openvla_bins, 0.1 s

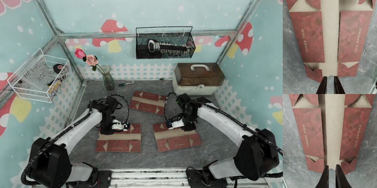R 247 201 723, 1 63 77, -15 -76 63, 11. L -178 218 717, 0 63 78, -2 78 -63, 10. Camera 797, 0 -62 -78

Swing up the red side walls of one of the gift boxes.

125 135 136 129 128 128 27 130 132 133 128 128 127 27
